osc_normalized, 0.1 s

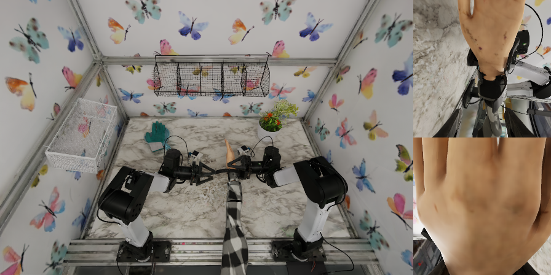R 303 -46 136, 0 100 -5, -2 -5 -100, 61. L 267 42 140, 0 -99 -15, 3 -15 99, 48. Camera -122 70 881, 63 -1 -78, -1 -100 1

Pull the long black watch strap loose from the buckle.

[0.000, 0.000, 0.000, 0.000, 0.000, 0.000, 0.55, 0.001, -0.028, 0.018, 0.000, 0.000, 0.000, -0.08]
